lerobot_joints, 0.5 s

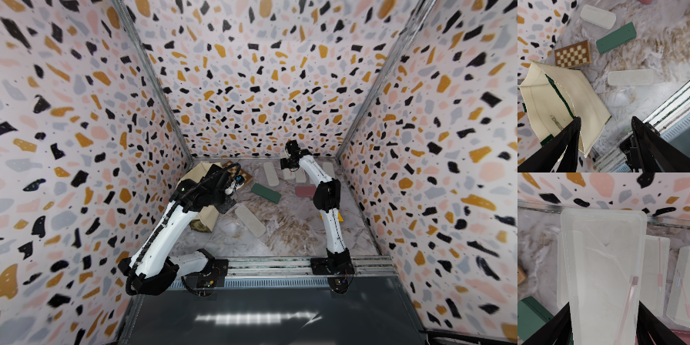R joints 17 139 134 -56 3 9, 562 -138 121, 49 9 -87, 14 -99 -2, 70. L joints -34 69 93 -86 -7 19, 208 190 309, 48 -16 -87, -71 -65 -27, 64. Camera -131 66 885, 64 -2 -77, -1 -100 1
{"right_j1.pos": 17.2, "right_j2.pos": 139.2, "right_j3.pos": 133.9, "right_j4.pos": -55.6, "right_j5.pos": 3.3, "right_j6.pos": 8.9, "right_grip.pos": 74, "left_j1.pos": -33.8, "left_j2.pos": 69.1, "left_j3.pos": 93.3, "left_j4.pos": -85.9, "left_j5.pos": -7.4, "left_j6.pos": 18.8, "left_grip.pos": 69}

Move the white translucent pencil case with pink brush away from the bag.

{"right_j1.pos": 15.9, "right_j2.pos": 148.2, "right_j3.pos": 128.6, "right_j4.pos": -42.6, "right_j5.pos": 4.9, "right_j6.pos": 8.7, "right_grip.pos": 70, "left_j1.pos": -36.1, "left_j2.pos": 78.7, "left_j3.pos": 91.7, "left_j4.pos": -84.0, "left_j5.pos": -2.7, "left_j6.pos": 45.1, "left_grip.pos": 79}
